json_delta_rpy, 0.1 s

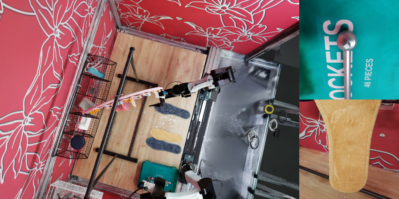R 384 -90 200, 87 48 -3, 48 -87 0, 92. L 187 414 134, -1 -1 -100, 5 -100 1, 62. Camera 350 20 1314, 3 -9 -100, -96 -27 0

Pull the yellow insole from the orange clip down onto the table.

{"right": {"position": {"x": 14.6, "y": 6.6, "z": 7.2}, "rotation": {"roll": 0.5, "pitch": -0.1, "yaw": 1.0}}}
